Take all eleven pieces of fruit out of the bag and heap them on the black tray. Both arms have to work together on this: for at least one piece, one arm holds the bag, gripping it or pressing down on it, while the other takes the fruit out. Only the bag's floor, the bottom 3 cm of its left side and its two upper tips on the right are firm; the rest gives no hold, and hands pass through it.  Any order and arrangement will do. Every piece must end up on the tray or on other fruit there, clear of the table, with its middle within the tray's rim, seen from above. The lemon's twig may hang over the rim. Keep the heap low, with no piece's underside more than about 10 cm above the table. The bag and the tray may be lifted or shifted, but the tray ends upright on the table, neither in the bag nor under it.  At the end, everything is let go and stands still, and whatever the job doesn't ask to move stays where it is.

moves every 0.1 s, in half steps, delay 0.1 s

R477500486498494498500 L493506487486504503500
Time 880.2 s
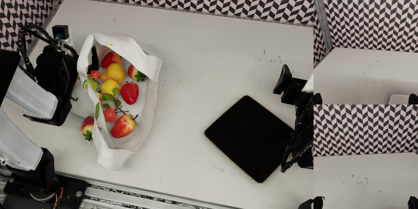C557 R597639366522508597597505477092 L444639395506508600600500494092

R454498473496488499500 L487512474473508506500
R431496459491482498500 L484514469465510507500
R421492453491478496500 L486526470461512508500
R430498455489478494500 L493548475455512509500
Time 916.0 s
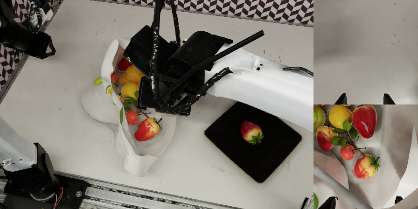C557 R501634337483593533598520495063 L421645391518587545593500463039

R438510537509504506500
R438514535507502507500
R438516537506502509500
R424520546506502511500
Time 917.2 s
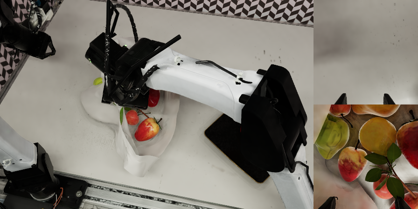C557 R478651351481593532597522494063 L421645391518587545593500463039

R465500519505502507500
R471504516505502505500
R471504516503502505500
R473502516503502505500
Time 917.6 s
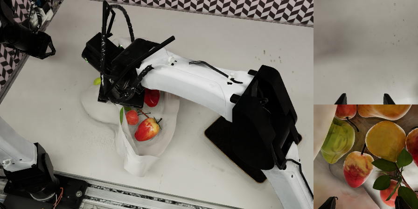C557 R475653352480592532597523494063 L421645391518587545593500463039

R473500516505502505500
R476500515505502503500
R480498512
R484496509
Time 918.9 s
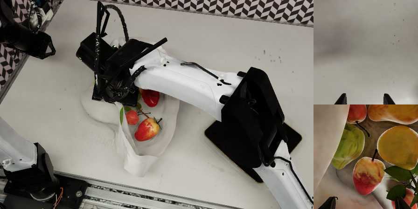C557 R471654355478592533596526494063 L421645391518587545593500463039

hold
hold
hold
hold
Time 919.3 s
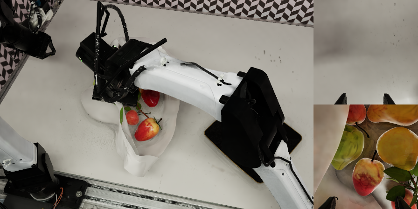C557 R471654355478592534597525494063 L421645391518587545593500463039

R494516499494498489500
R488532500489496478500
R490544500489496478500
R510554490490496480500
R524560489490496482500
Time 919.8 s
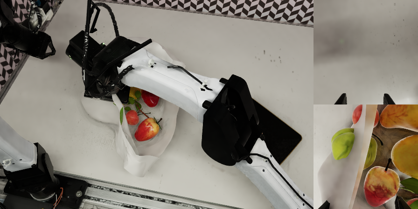C557 R466657357481593533597522494063 L421645391518587545593500463039

R515556503496498489500
R508558511496498493500
R507564513496498493500
R506554511497498495500
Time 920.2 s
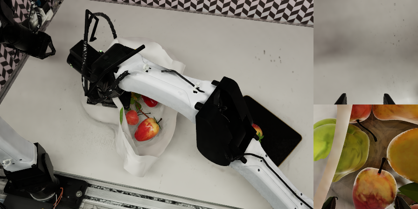C557 R467663357485594531598518494063 L421645391518587545593500463039

R508540511
R508524509498498498495
R511516506497498496495
R513516504497498496490
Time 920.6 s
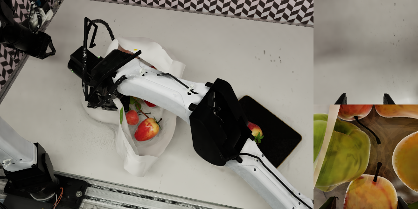C557 R466667358485594531598517494061 L421645391518587545593500463039

R513516504497498496490
R513516504497498496490
R513516502497498496490
R512516500497498495490
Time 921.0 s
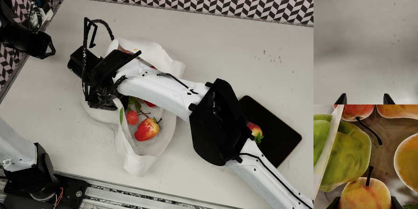C557 R466667358485594531598517495049 L421645391518587545593500463039

R512516500497500495490
R514516499495500495490
R514514499495500497495
R512514498495500497495
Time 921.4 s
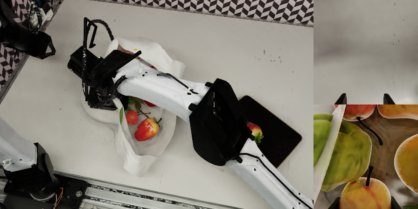C557 R466667358485594531598517496047 L421645391518587545593500463039

R513490495495500497495
R516466491495502495505
R530436478497502495500
R538406468
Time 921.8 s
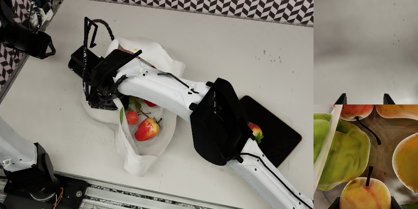C557 R467667357486594530599516496047 L421645391518587545593500463039

R549378451502500500500
R562346441507498503500
R541358459510500508500
R543358459514498509500
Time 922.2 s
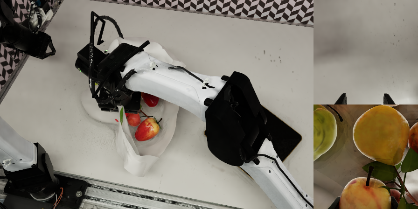C557 R477659351493596526599509495047 L421645391518587545593500463039

R551376449513496505500
R567400440508496500500
R564398444511494502500
R562400455511494504500
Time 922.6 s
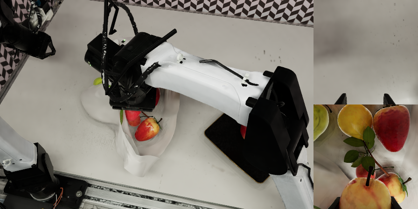C557 R487646344494596527600508496047 L421645391518587545593500463039

R567414460511492502500
R574426461508492500500
R578432464508490498500
R555440477508494500500
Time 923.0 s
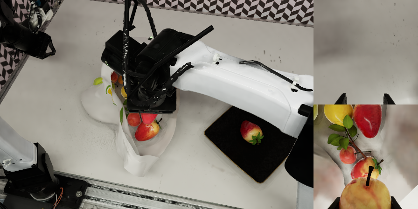C557 R498639337494596528600506500047 L421645391518587545593500463039

R558444482508492500500
R568450482506492499500
R587454476504490497500
R562450483504492501500
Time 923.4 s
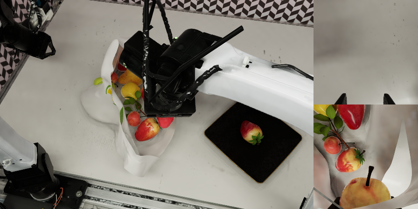C557 R508636333497596527600502504047 L421645391518587545593500463039

R562454485505490503500
R566464485502488502500
R584472481498486498500
R556466487500488502500
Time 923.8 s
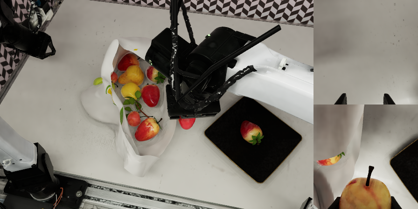C557 R520634331499597526600498508047 L421645391518587545593500463039

R553474491498486502500
R560488494498484502500
R576500495494482499500
R553488500498486502500
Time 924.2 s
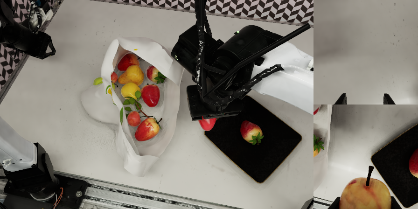C557 R532635331502597522599495512047 L421645391518587545593500463039

R539492511501482506500
R538506517501480504500
R549520523498478502500
R533504522503484504500
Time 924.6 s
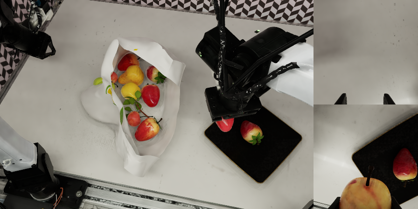C557 R542640333504598517598493518047 L421645391518587545593500463039

R522504528505482505500
R518508531505482505500
R523518532503484504500
R523518532502488502500
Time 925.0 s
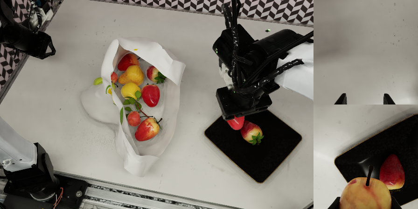C557 R549644337505599516597491524047 L421645391518587545593500463039

R507508523503488504500
R502502520505488505500
R502498520505492505500
R504500518503494505500
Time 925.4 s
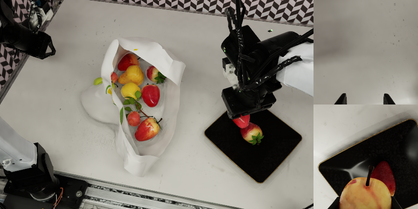C557 R553648340506599515595490528047 L421645391518587545593500463039

R501500516503494505500
R499500515503494505500
R498498513503496505500
R499498515503496505500
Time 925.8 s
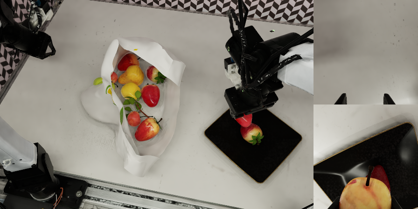C557 R556651342507599514595489530047 L421645391518587545593500463039

R498498513503496505500
R494494509503496505500
R491490508503498505500
R489486506505498505500
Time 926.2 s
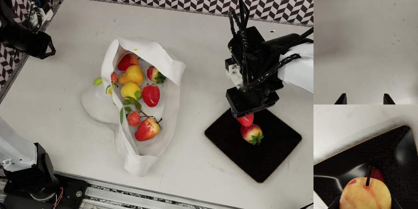C557 R557652343507599514594489531047 L421645391518587545593500463039

R489486504505500507500
R489486504505500507500
R489486504503500505500
R491484504503500505500
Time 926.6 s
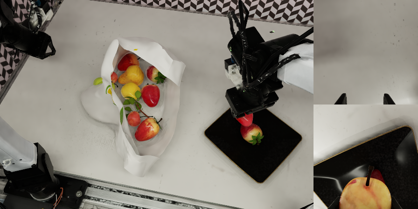C557 R557653343506599514594489532047 L421645391518587545593500463039

R493484504505500505500
R493484505505500503500
R495484505
R497486505
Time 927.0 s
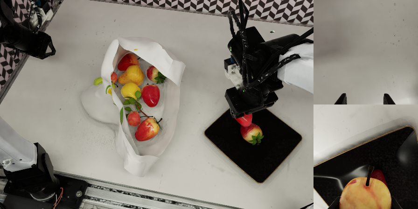C557 R556652343505599514594490532047 L421645391518587545593500463039

R499488506
R499492504
hold
hold
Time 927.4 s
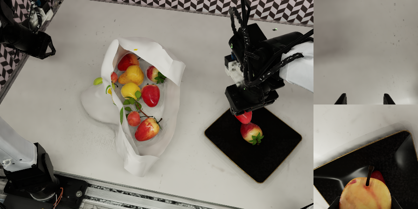C557 R556651344504599516594491532047 L421645391518587545593500463039

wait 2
R502510498500510508500
R504518497501520514500
R501538494498518513500
R503556493498512509500
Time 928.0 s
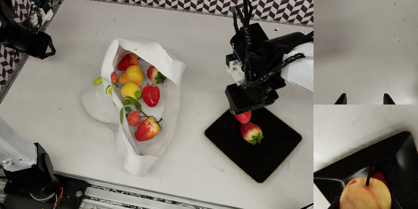C557 R556651344502599517596494528047 L421645391518587545593500463039

R499570494499506504500
R500578498
R498574502
R499568504
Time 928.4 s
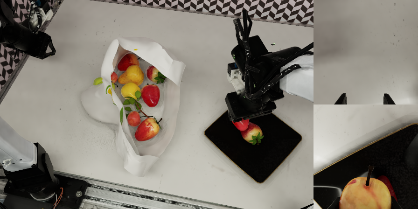C557 R556659343500599517597496524047 L421645391518587545593500463039

R499556504
R500546500
R501536496496500499514
R503532493494500499512
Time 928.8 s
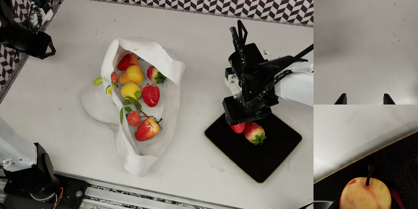C557 R555664344499598519597496524049 L421645391518587545593500463039

R504530491494500499508
R506530489491500498500
R505528487491500498500
R507528486491500498500
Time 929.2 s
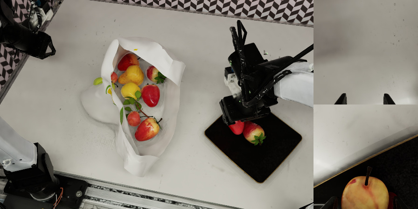C557 R555664345499598519597497524059 L421645391518587545593500463039

R507504486493500497500
R504476489
R493438483500496500500
R483406475504492499500
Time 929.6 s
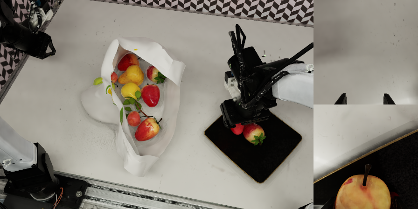C557 R556666343500599515597496524059 L421645391518587545593500463039

R460388455512484500500
R442388432516478497500
R435414421515476493500
R443436428513482491500
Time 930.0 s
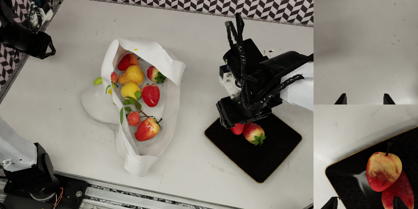C557 R548652336497598520594496533059 L421645391518587545593500463039

R454448444513488491500
R446456466515490493505
R433456483517490494505
R425460495519490494500
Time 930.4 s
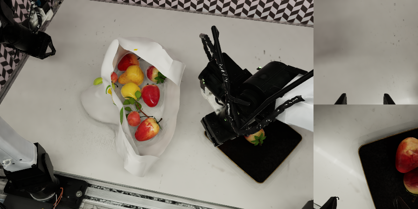C557 R538647325497597523589492544062 L421645391518587545593500463039

R420474508517490494506
R422486520515490493506
R422488528515492495500
R416488537516492497505
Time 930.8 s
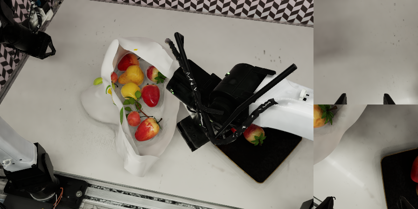C557 R525645325498596527585487551068 L421645391518587545593500463039

R413488542516490499505
R411492546515490501500
R414496550512490500500
R416496551512490500500
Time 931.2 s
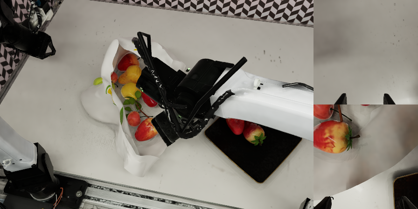C557 R512647330498595530582485555072 L421645391518587545593500463039

R416496551510488500500
R424500556510490500500
R429502563508490498500
R436504566506490499500
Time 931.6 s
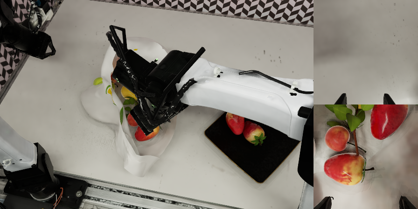C557 R500649339496595532580484557072 L421645391518587545593500463039

R451508571504492497500
R469510567504494497500
R482508563502494498500
R488506551502494498500
